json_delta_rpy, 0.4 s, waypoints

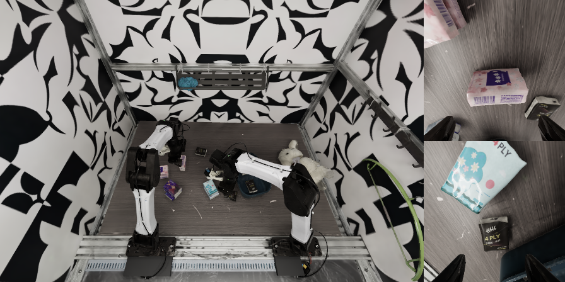R 240 -23 89, -1 1 -100, 93 -36 -1, 62. L 408 217 87, 1 -17 -99, 100 -9 2, 86. Camera -124 64 897, 62 -1 -78, 0 -100 1

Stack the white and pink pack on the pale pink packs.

{"right": {"position": {"x": -1.7, "y": -4.4, "z": 5.7}, "rotation": {"roll": -1.2, "pitch": 0.1, "yaw": 0.5}, "grip": 0.71}, "left": {"position": {"x": 5.2, "y": -4.0, "z": -6.4}, "rotation": {"roll": -2.3, "pitch": 0.6, "yaw": 4.1}, "grip": 1.00}}
